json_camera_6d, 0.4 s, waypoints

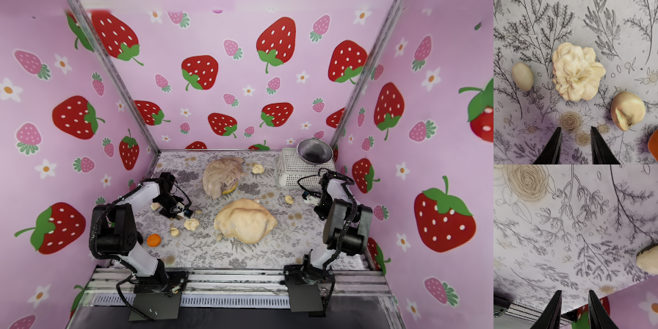R 361 242 865, 15 72 67, 71 -56 44, 28. L -325 246 894, 18 69 70, -42 70 -57, 29. Camera 899, -2 -64 -77
{"right": {"position": [0.361, 0.242, 0.865], "rotation": [-0.692, -0.410, 0.595, 0.706, -0.557, 0.438], "gripper": 0.028}, "left": {"position": [-0.325, 0.246, 0.894], "rotation": [0.887, 0.193, -0.419, -0.423, 0.701, -0.574], "gripper": 0.029}}

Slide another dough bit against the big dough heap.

{"right": {"position": [0.462, 0.196, 0.913], "rotation": [-0.940, -0.080, 0.332, 0.279, -0.742, 0.610], "gripper": 0.027}, "left": {"position": [-0.326, 0.247, 0.893], "rotation": [0.887, 0.191, -0.420, -0.424, 0.697, -0.579], "gripper": 0.030}}
